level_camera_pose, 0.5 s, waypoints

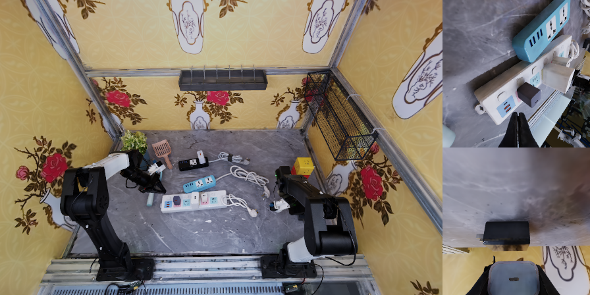R 339 820 351, 59 81 0, 4 -2 100, 42. L -271 797 423, 66 74 -13, 73 -67 -13, 0. Camera 882, -1 76 65, 100 1 0
R585705338559581500504498600042 L432699356566574487573433487000

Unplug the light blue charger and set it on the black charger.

R586705336560580497504501600000 L432699356565575486574434486000
